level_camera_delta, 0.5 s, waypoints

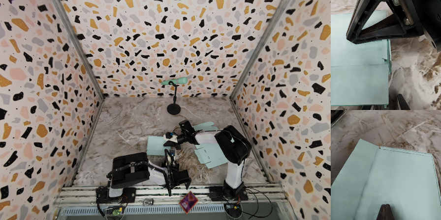R 18 813 396, -87 48 -13, -16 -2 99, 0. L 42 849 319, 0 52 85, 100 8 -4, 25. Camera 868, 2 76 65, 100 -2 0

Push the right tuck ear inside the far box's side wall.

R499502498499500499500 L504491504501501494501
